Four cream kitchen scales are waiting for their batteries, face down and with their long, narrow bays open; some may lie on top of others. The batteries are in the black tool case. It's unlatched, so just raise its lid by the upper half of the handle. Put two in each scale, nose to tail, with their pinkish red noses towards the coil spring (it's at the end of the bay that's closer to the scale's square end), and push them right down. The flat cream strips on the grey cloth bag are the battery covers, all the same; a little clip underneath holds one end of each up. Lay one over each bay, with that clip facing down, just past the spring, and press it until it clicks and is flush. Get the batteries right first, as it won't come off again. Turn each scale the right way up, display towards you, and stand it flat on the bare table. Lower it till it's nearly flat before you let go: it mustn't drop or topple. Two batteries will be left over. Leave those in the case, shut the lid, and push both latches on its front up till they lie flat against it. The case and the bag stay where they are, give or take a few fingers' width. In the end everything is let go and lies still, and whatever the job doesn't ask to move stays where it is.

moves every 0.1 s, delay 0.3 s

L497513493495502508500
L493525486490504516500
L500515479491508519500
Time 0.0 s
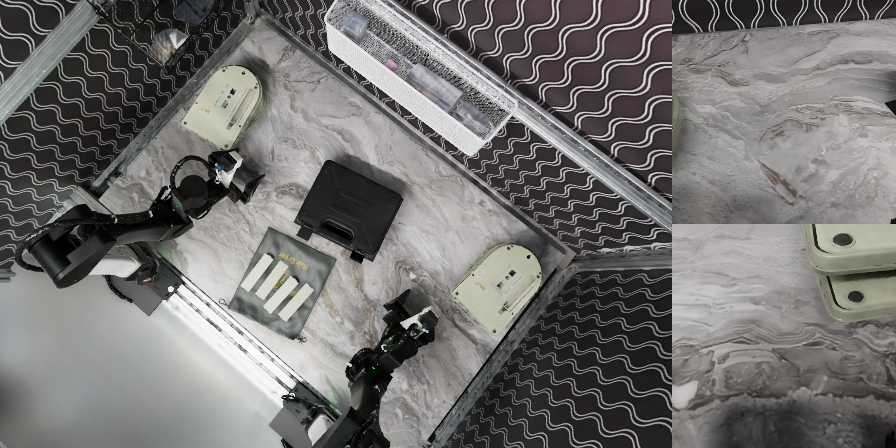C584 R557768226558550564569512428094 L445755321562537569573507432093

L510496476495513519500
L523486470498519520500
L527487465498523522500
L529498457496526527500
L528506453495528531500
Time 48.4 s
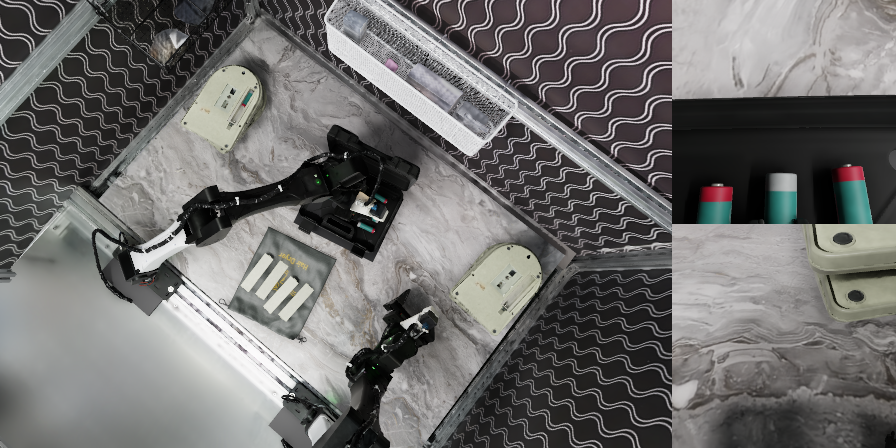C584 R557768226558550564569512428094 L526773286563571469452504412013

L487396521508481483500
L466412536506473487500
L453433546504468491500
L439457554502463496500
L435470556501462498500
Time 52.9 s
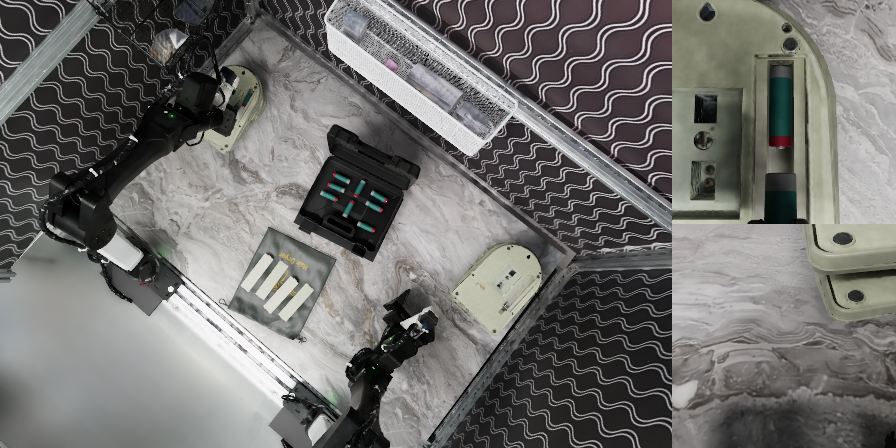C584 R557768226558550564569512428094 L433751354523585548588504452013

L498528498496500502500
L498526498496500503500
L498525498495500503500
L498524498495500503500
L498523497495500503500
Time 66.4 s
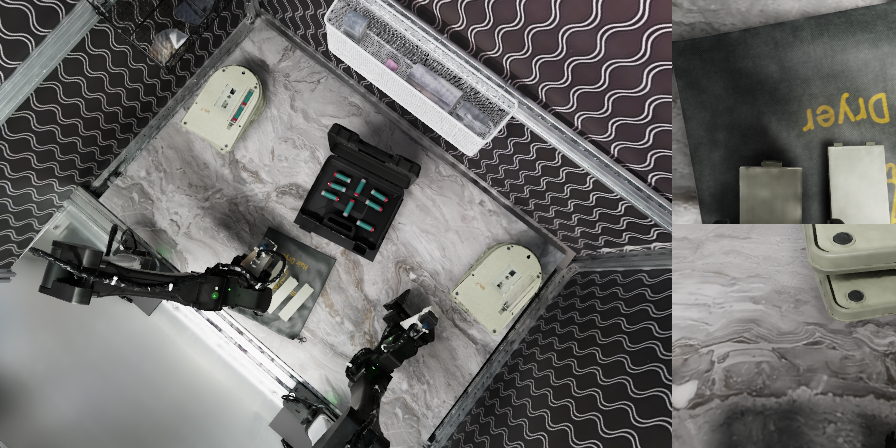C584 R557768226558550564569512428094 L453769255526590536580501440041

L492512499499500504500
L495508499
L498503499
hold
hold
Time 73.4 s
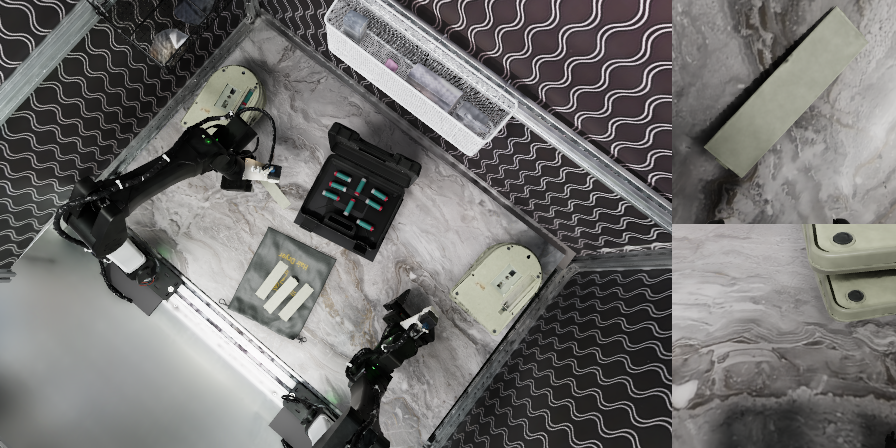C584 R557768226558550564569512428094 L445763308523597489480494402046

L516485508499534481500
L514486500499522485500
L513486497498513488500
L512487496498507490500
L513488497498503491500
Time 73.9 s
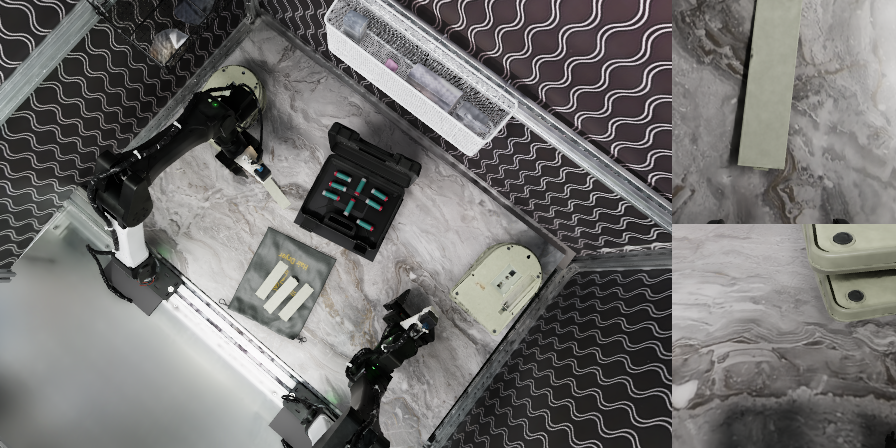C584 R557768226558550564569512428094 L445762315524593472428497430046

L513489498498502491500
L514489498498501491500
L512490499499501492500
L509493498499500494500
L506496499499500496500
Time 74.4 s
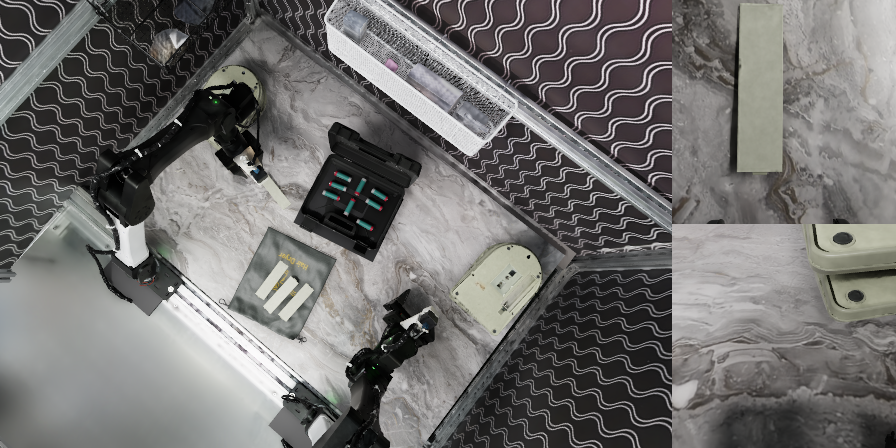C584 R557768226558550564569512428094 L446761314525592469423500436046

L504497500
L502498501
L501498502
L500499502
L500499502
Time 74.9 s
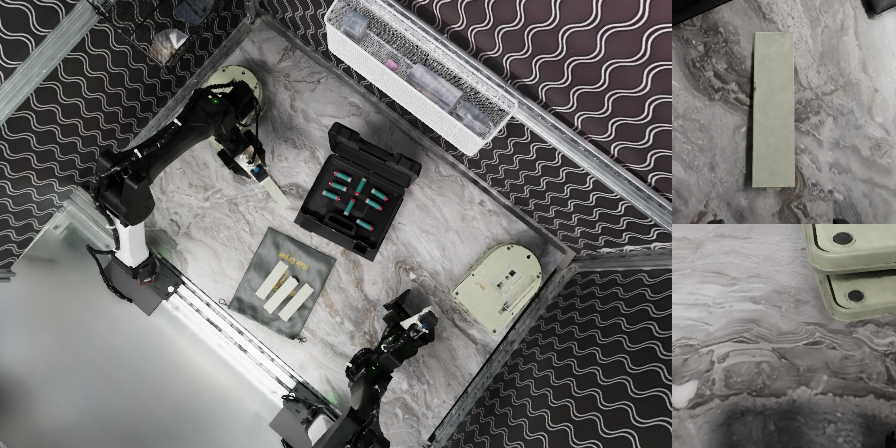C584 R557768226558550564569512428094 L448759313530589467423503437046

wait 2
L506506501503499499500
L513513501504499498500
L515519496504499498500
L514523490
L513524485
L512522485500499501500
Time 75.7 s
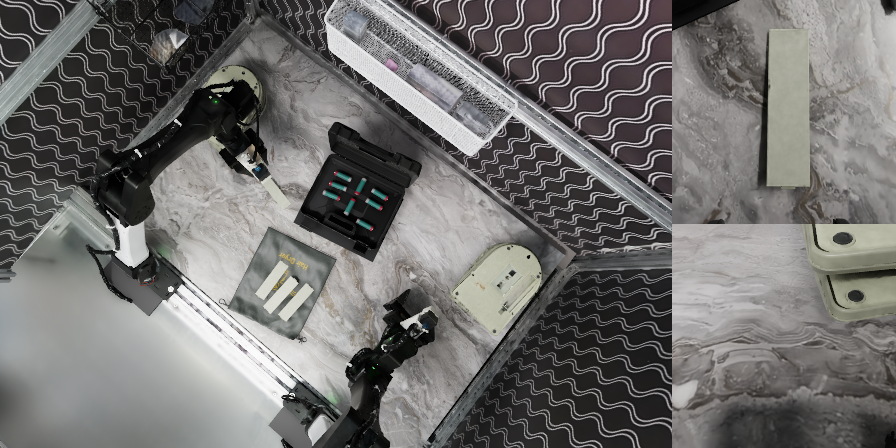C584 R557768226558550564569512428094 L450761315533590470423506436046

L510520487
L508518488
L506519489
L505518490
L504517490498499502500
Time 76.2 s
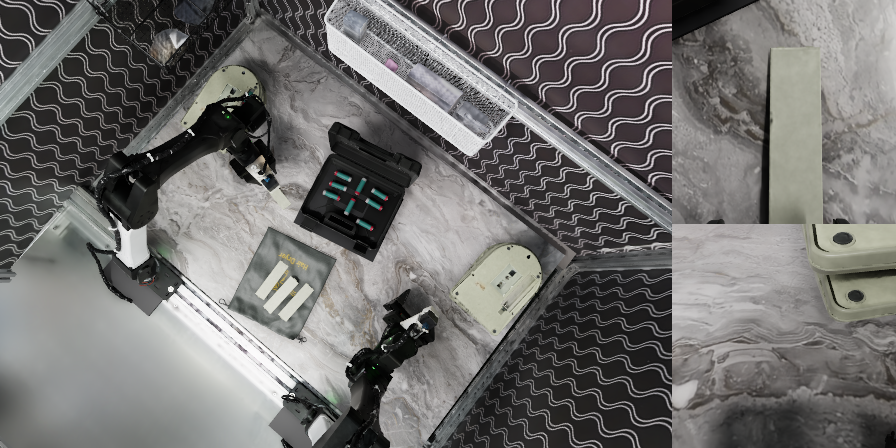C584 R557768226558550564569512428094 L454768311533590470423507437046

L501518488497500503500
L499517488497500504500
L498516489496500504500
L497514491497499504500
L497512492497499503500
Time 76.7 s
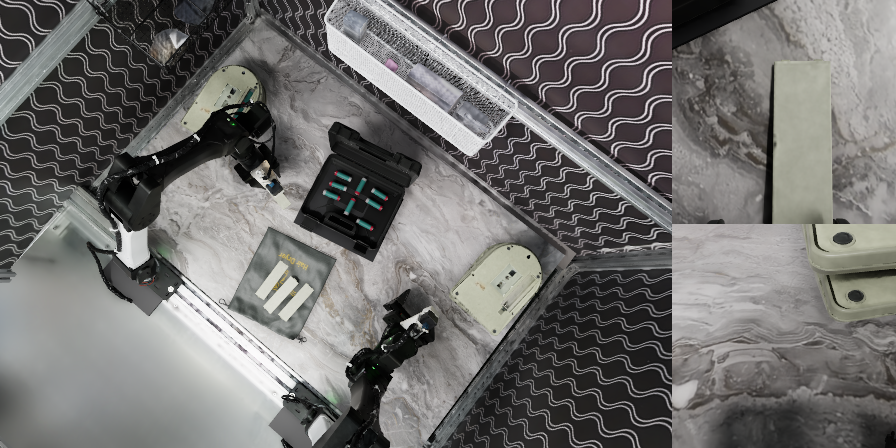C584 R557768226558550564569512428094 L456771309534590471423509437046

L497511492497499503500
L497511492497500503500
L498509493498500503500
L499507495
L499503497
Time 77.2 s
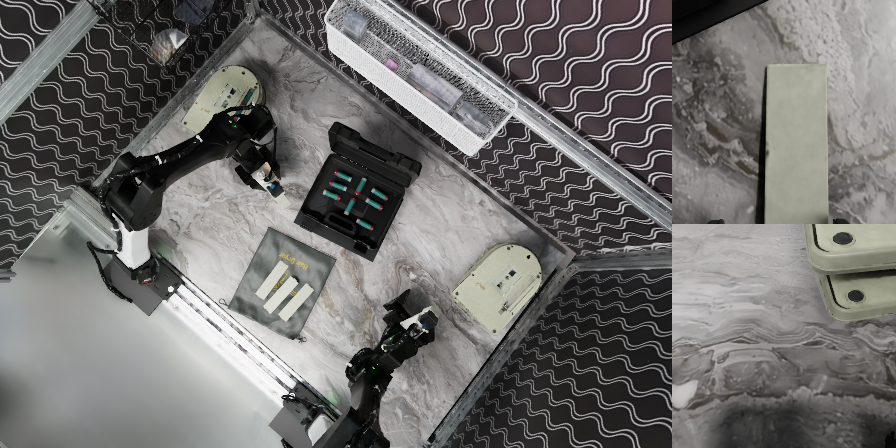C584 R557768226558550564569512428094 L456773308532590470423507437046

hold
hold
hold
hold
R491508496493497504500
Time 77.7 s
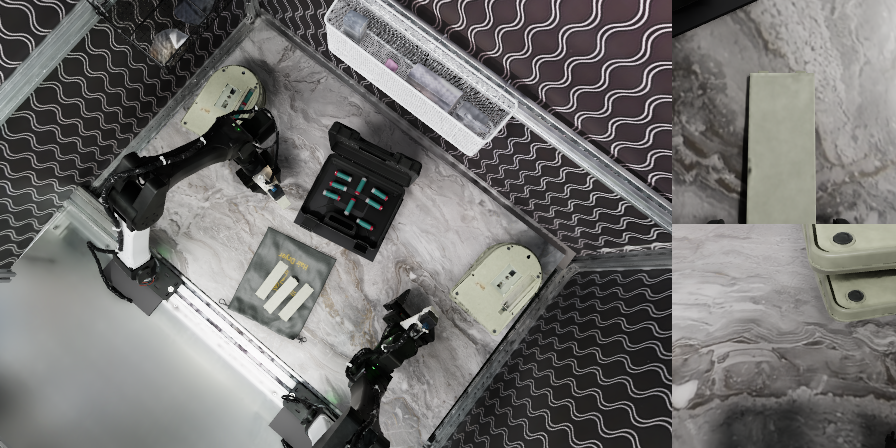C584 R557768226558550564569512428094 L456775306531590468423504436046

R483517492486493508500
R478500498485487505500
R478479507487482501500
R474467519487474496500
R469468525485467494500
R457486527479459494500
R450501526474454494500
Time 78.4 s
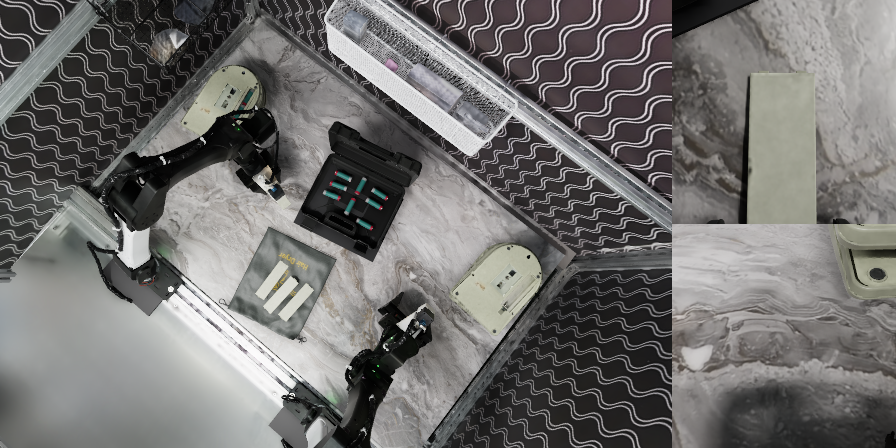C584 R553765225551558563575506434094 L456775306531590469423504436046

R445507528471450493500
R445508529471448493500
R446511527470448493500
R446512523471449494500
R446511518471451494494
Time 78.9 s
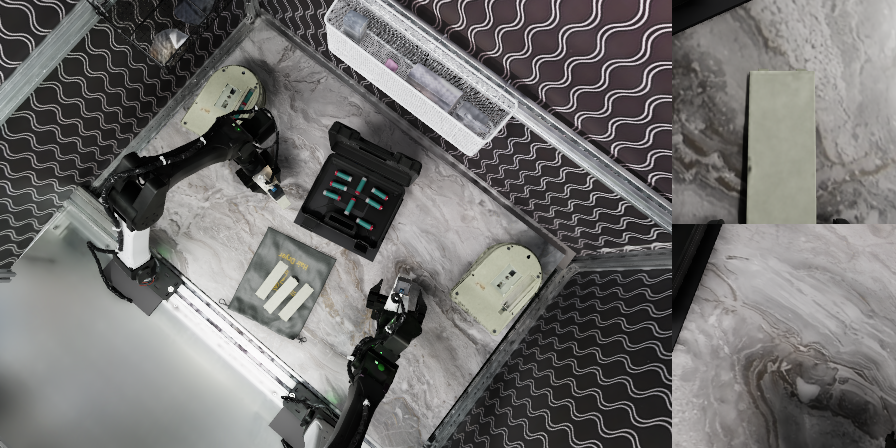C584 R542754240525568569597486479094 L456775306530590469423504436046

R447510515471452495494
R448508513471454495482
R450507511471455496485
R454504518475458495476
R459501525480461494483
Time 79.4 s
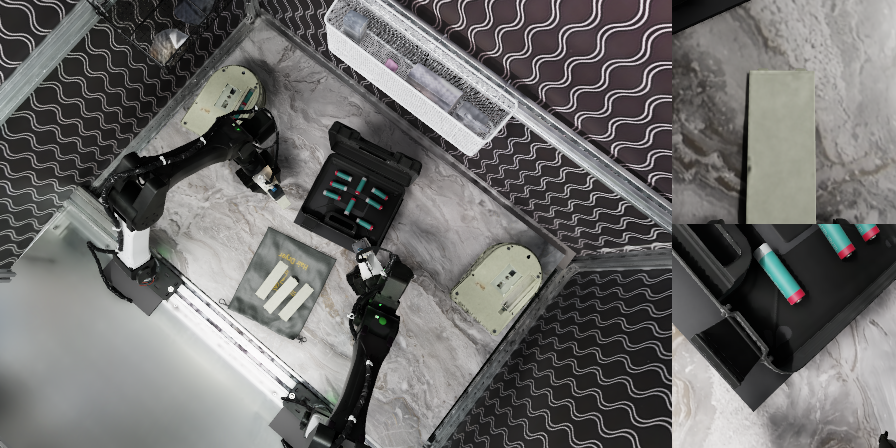C584 R526752258498585552588477542085 L456775306530590469423504436046

R469502522485470494463
R478503514489478495471
R487507498490487498485
R493508490491492499500
R495508486492496501500
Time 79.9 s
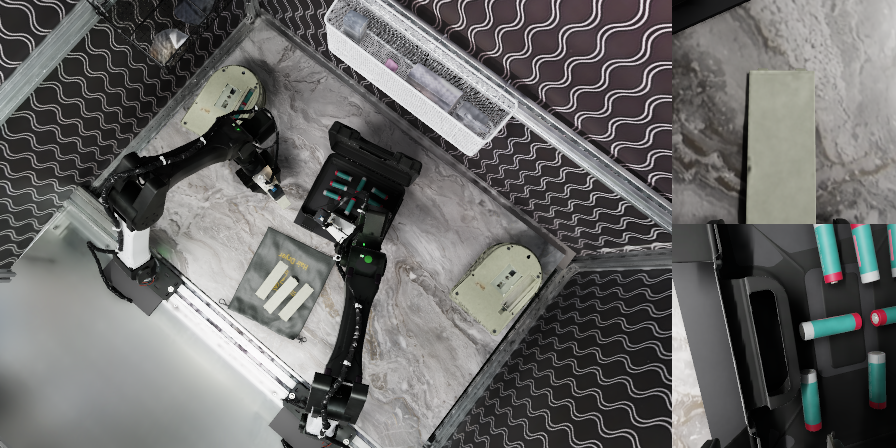C584 R511749277487593534556479580037 L456775306530590469423504436046

R496507489493497501500
R496507491494498501500
R496506492495498501500
R496506493496498501500
R497504495497499501500
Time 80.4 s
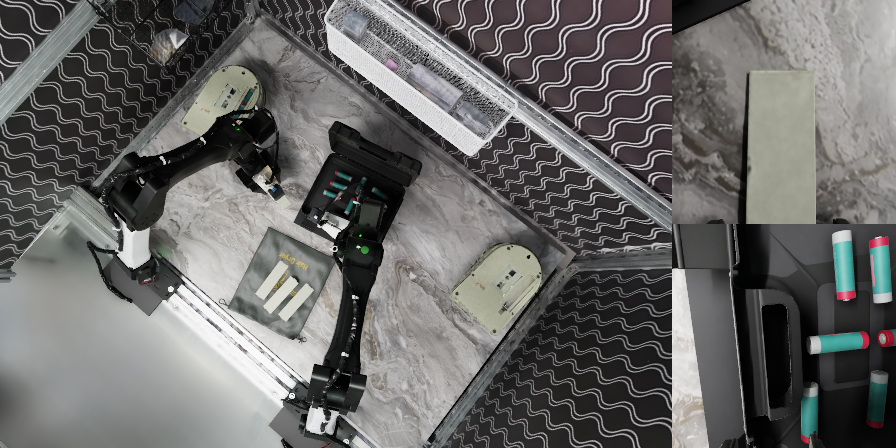C584 R510750278487595529549481585030 L456775306530590469423504436046

R498502498
R498501499
hold
R498499501
R499499501
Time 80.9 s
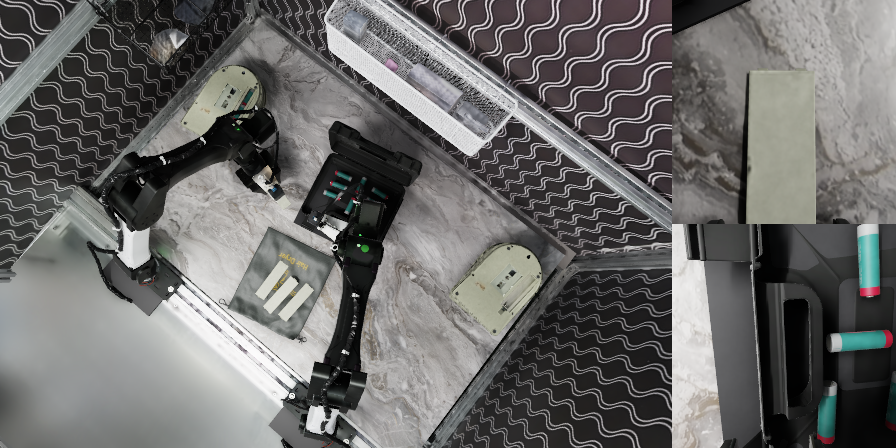C584 R509751276486596525548485587030 L456775306530590469423504436046

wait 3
R494504500497500503500
R487510500493499505500
R483516510494499506500
R481522518496498505500
R486524514497499504500
R492523508497500503500
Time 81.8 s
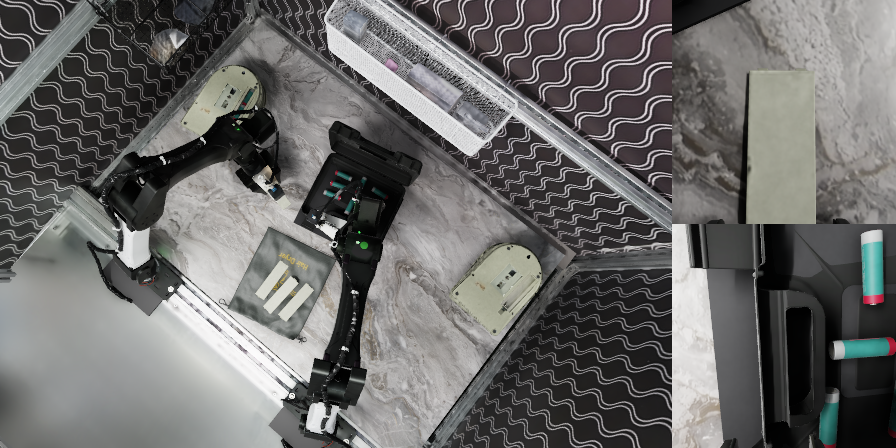C584 R508752277484596523547487587030 L456775306530590469423504436046

R498519503498502503500
R500516503500502502500
R500516500499502502500
R499520495497502502500
R499517494496502502500
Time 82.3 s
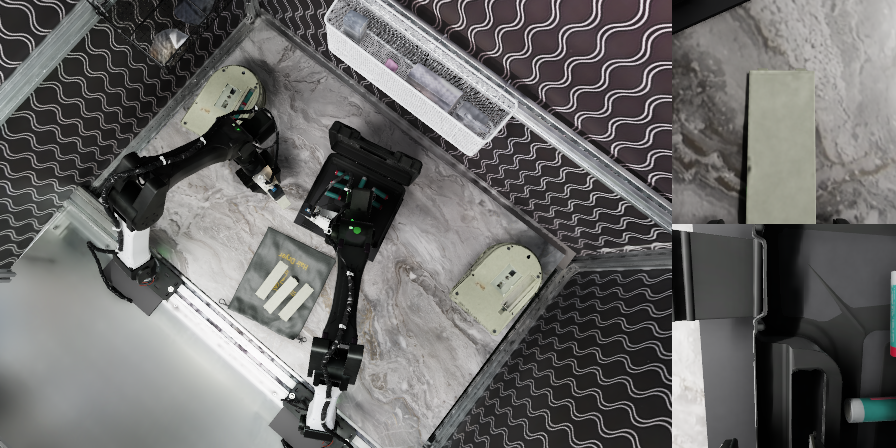C584 R503761281481596518544492589030 L456775306530590469423504436046

R499514495497502502500
R500511498498502502500
R500509499
R499508496499502502500
R498508493499502502500
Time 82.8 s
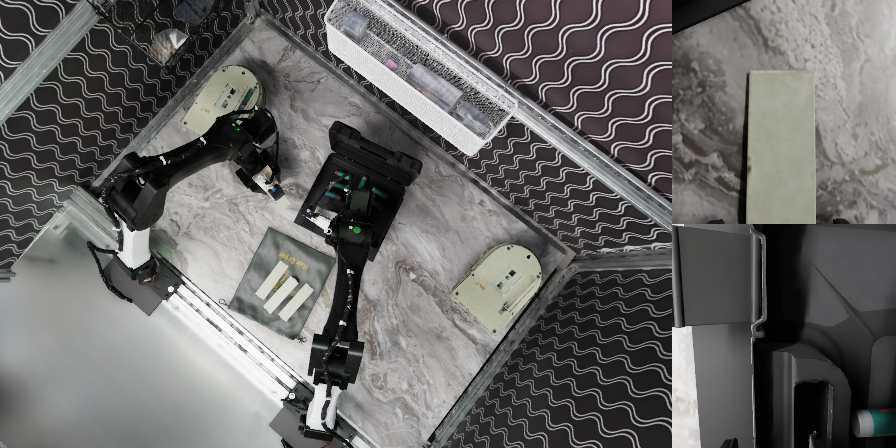C584 R503764281480596518545492589030 L456775306530590469423504436046

R496507490498502502500
R496502490
R495495491
R494493489
R493490488
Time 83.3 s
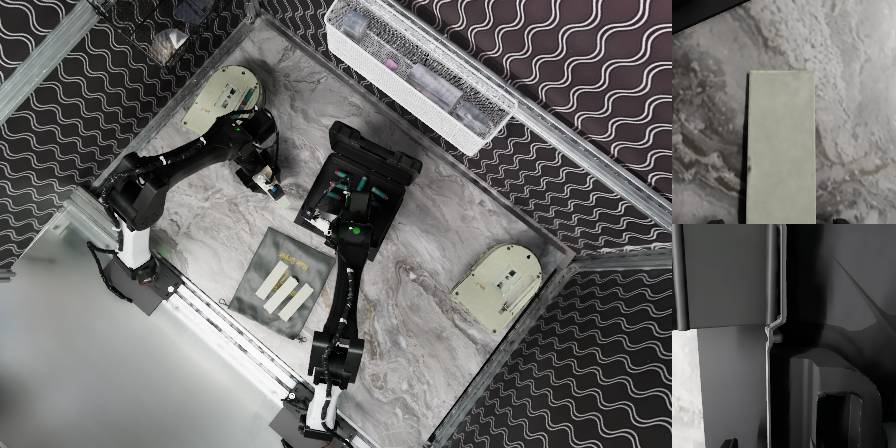C584 R503768280480597516545494589030 L456775306530590469423504436046

R492490485
R491489482
R489490480498501501500
R488490477496501502500
R487490473494501502500
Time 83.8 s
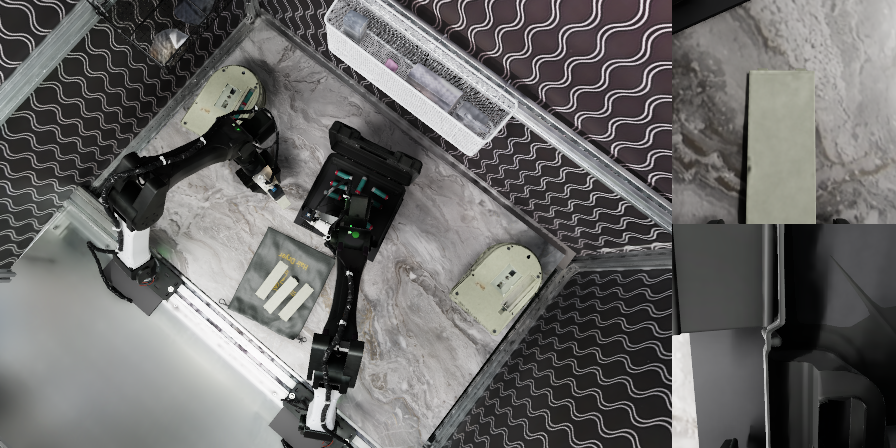C584 R503769280480596520546491589030 L456775306530590469423504436046

R488490475494501502500
R489491476494501502500
R490491478494501503500
R490492479494501503500
R490492479493500503500
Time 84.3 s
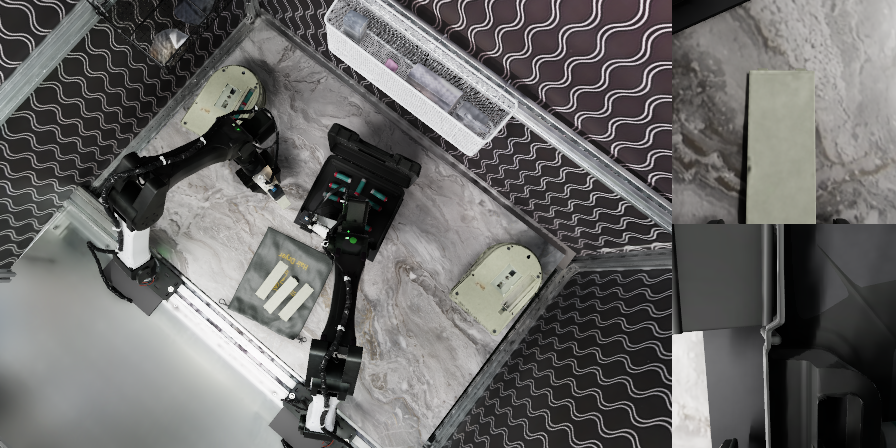C584 R502768278481596523546488588030 L456775306530590469423504436046

R490492479493500503500
R491492481494500503500
R493494484495500503500
R495497489496500502500
R497500493497500502500
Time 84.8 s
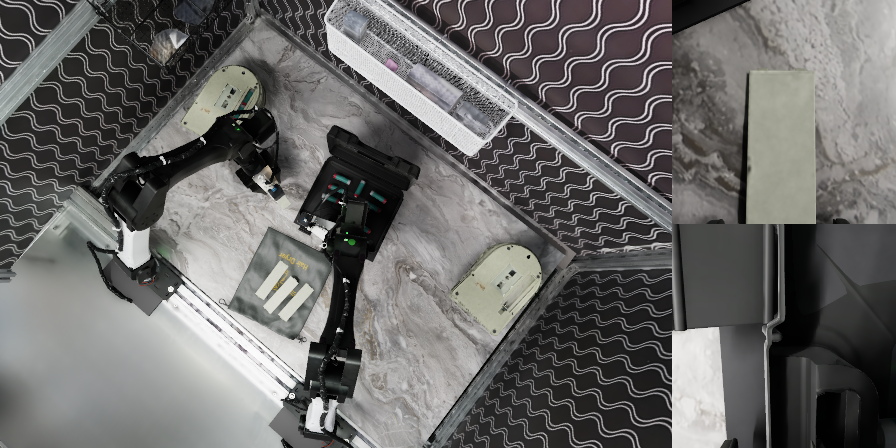C584 R501767276481596521546489588030 L456775306530590469423504436046

R498502496
R498502497
R498502497
R498502497
R498502497
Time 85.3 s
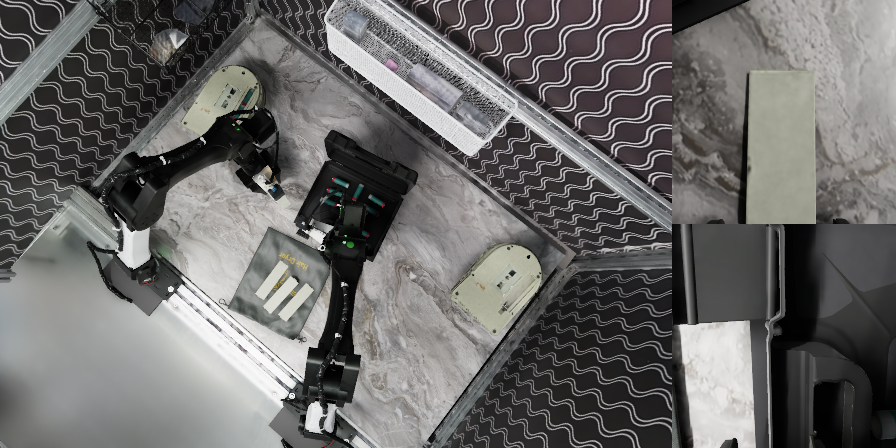C584 R500765274480596519546492588030 L456775306530590469423504436046

R498502497
R499502497
R498502497
R499502498
R499502498
R499502499
R500502499
hold
R500502499
R500502499
R500502499
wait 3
R500493500501500499500 L500500500500500500495
R500485501503500499500 L500500500500500500495
R501475507507502499500 L500500500500500500492
R503466513511504498500 L500500500500500500492
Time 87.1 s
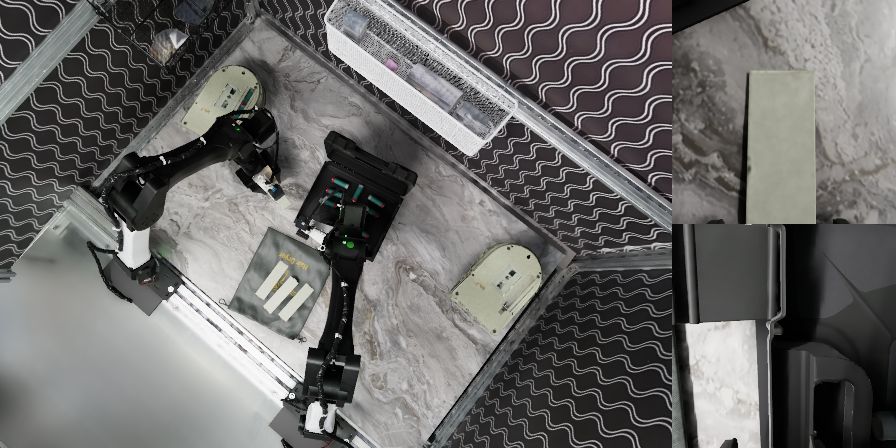C584 R500765273479596518546493588030 L456775306530590469423504436045

R514452518519513498500 L500500500500500500492
R525441522527522498500 L500500500500500500492
R547443511531536498500 L500500500500500500492
R564449500532548498500 L500500500500500500492
R579458487531557499500 L500500500500500500492
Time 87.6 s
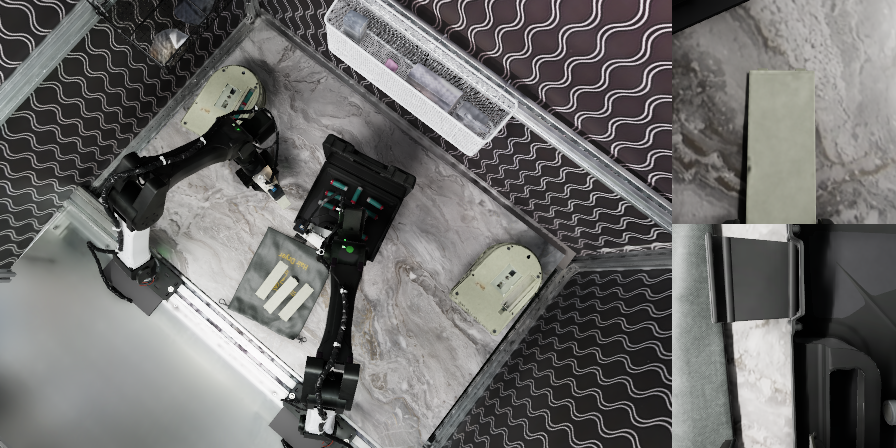C584 R497760268475595516551498586030 L456775306530590469423504436032

R584461484531561498500 L500500500500500500495
R585462484531563496500 L495489495497499502495
R588461482531564495500 L489479489495497504506
R590459480530564494500 L491460494495492504500
R592458476529565493500 L498443503497487502500
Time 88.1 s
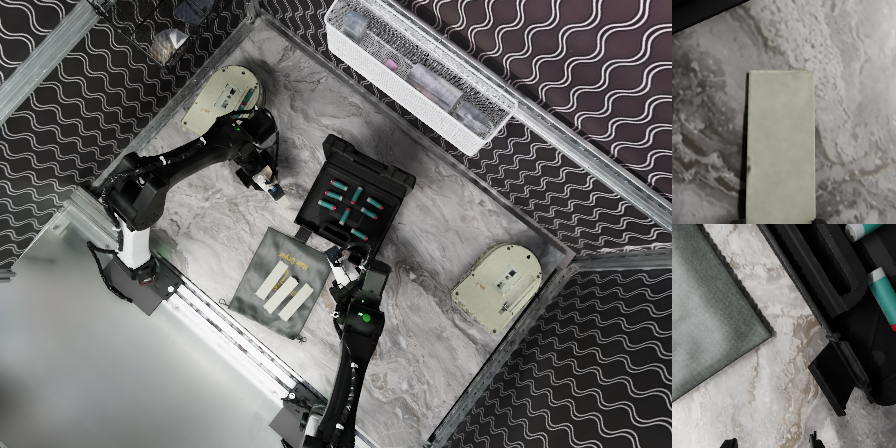C584 R512751245484591538590497544030 L456775306530590469423504436028

R590457476528561491500 L506429523503477497500
R587457474526558489500 L509424539507468493500
R576459483523546487500 L501436549506457492500
R567461492520536485500 L495450555505450492500
R554463504517524483500 L488470556503443494500
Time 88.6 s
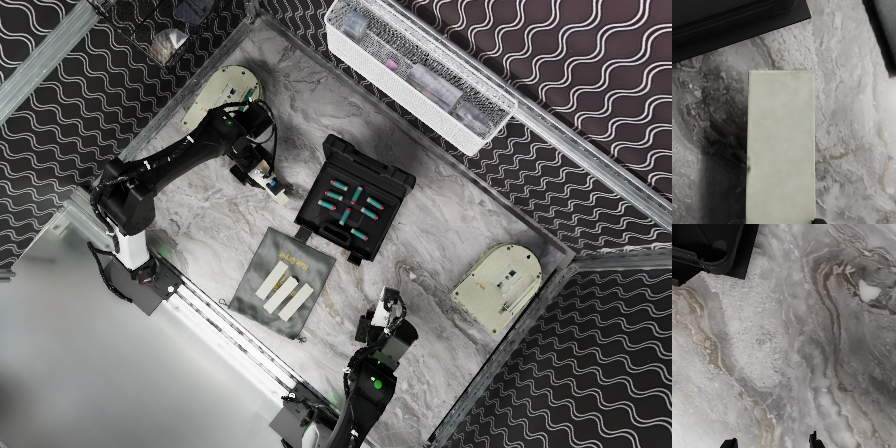C584 R532748223512585551596504472030 L455761307532590471431501427028

R547465510514516482500 L483484556501439495500
R542465513513512480500 L479492555500436496500
R542465514513510479500 L478492558501434495500
R542465514512510479500 L478490559503434494500
R541465514512509479500 L478488559504434494500
